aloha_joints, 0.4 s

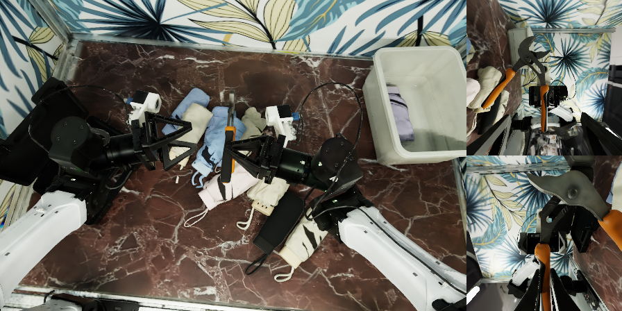R joints 28 97 52 44 -50 90, 341 22 242, 21 98 -1, -3 -1 -100, 14. L joints -7 88 44 44 65 -90, 353 105 245, 30 -95 -2, 3 -1 100, 92. Camera 149 4 764, 32 3 -95, 9 -100 0
[-0.121, 1.540, 0.760, 0.763, 1.134, -1.567, 0.98, 0.489, 1.701, 0.909, 0.774, -0.868, 1.563, 0.15]

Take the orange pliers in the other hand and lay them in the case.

[-0.121, 1.540, 0.761, 0.763, 1.134, -1.567, 0.98, 0.488, 1.691, 0.905, 0.770, -0.866, 1.554, 0.00]
